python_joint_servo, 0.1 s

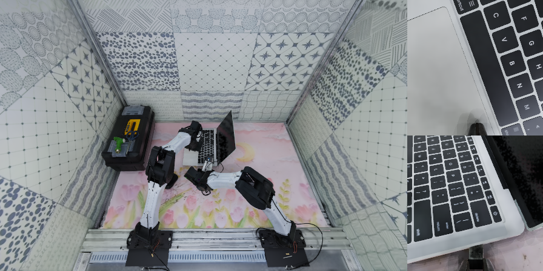R joints 58 129 83 -23 50 65, 352 28 13, 77 -21 -61, -28 -96 -2, 13. L joints -23 134 109 -46 -1 0, 497 107 24, 30 -12 -95, -37 -93 0, 0. Camera -105 61 907, 63 -1 -78, -1 -100 0
right.servo_j([1.011, 2.257, 1.456, -0.408, 0.880, 1.138])
right.gripper.move(0.013)
left.servo_j([-0.396, 2.332, 1.907, -0.799, -0.012, 0.008])
left.gripper.move(0.000)

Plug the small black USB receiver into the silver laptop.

right.servo_j([0.977, 2.185, 1.310, -0.164, 0.820, 0.917])
right.gripper.move(0.000)
left.servo_j([-0.394, 2.350, 1.903, -0.811, -0.007, 0.007])
